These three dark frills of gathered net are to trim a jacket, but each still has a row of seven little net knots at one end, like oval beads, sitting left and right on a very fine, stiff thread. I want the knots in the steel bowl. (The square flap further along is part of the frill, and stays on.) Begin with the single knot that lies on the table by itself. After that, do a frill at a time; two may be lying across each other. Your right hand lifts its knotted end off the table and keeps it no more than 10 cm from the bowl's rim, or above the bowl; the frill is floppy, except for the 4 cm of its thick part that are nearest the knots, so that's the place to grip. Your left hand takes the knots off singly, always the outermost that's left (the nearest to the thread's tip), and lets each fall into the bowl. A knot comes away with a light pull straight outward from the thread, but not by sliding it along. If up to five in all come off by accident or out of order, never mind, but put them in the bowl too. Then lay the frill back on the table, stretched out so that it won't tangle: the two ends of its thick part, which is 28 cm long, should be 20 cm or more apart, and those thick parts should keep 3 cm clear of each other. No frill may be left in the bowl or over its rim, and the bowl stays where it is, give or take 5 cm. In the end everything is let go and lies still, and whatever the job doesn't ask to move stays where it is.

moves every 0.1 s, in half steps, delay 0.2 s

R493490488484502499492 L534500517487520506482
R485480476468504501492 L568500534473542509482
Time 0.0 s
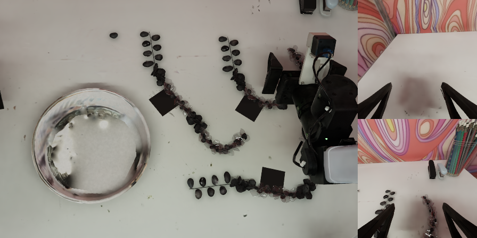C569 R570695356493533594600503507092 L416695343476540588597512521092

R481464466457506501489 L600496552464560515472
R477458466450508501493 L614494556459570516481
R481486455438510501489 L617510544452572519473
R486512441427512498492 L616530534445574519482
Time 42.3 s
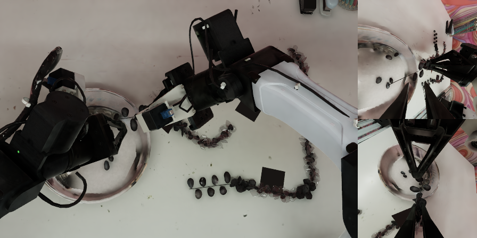C569 R501689320427568490453460579009 L489687314553569549576436510027

L503520509501492498500
L501518506501494498500
L500514504501494498500
L496508502501494498500
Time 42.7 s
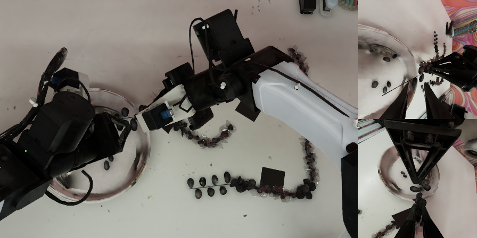C569 R501689320427568490453460579009 L491689316552569549576436511027

L494508501501494498500
L493510500500494500500
L494510498500494500500
L496508500
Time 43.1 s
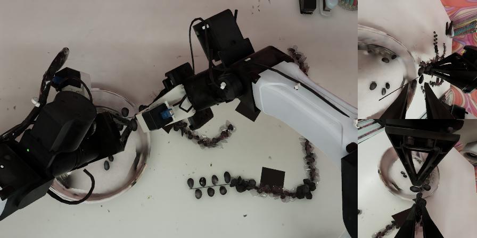C569 R501689320427568490453460579009 L491689316553569550575435510027

L497504501
hold
hold
hold
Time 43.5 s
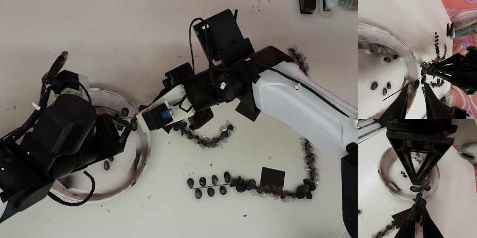C569 R501689320427568490453460579009 L490690316551569551575435512027

hold
hold
L498502499500500500472
L499502497500500500472
L500500500500500500490
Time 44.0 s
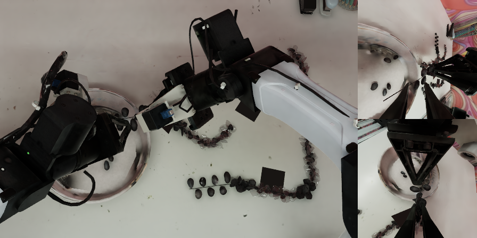C569 R501689320427568490453460579009 L490690316551569552575435512009

L500500500500500500494
L500500500500500500494
L501498498500500500494
L503504485
L506510473
L506514461
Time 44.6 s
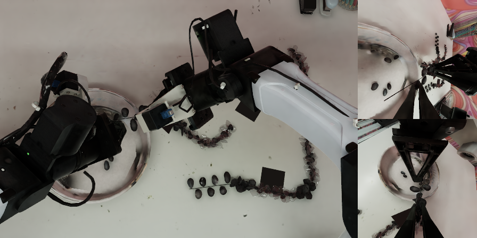C569 R501689320427568490453460579009 L490690316551569552575435512006

L506516457
L502500471
L500488481503496495494
L481460488504510500522
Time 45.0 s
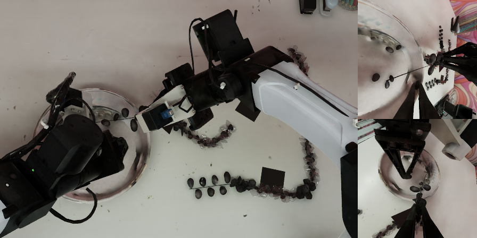C569 R501689320427568490452461579009 L491695308551571549577437512006

L463438491503524507522
L463442488502528508517
L469440511501534513500
L479448525497542515500
